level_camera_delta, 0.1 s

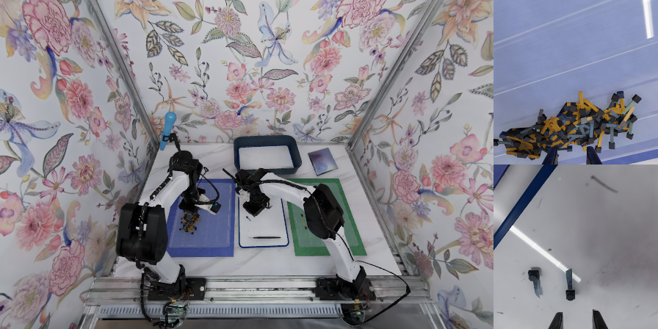R 50 832 428, 2 100 -1, 70 -1 71, 20. L -202 782 415, 0 100 0, -33 0 -95, 21. Camera 873, 1 76 64, 100 -1 0

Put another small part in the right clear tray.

R495515496499498499501 L500500500500500500501
